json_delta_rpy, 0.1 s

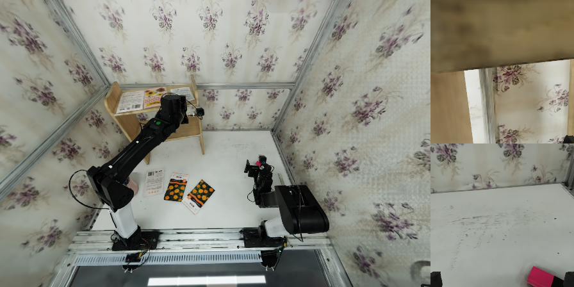R 363 -317 114, 97 -9 -22, -10 -99 -3, 90. L 533 91 395, 97 -4 -24, -24 0 -97, 90. Camera -61 -62 796, 64 -2 -76, -2 -100 1

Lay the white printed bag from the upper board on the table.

{"left": {"position": {"x": -9.5, "y": -1.1, "z": 1.0}, "rotation": {"roll": -0.2, "pitch": -0.3, "yaw": 0.2}}}
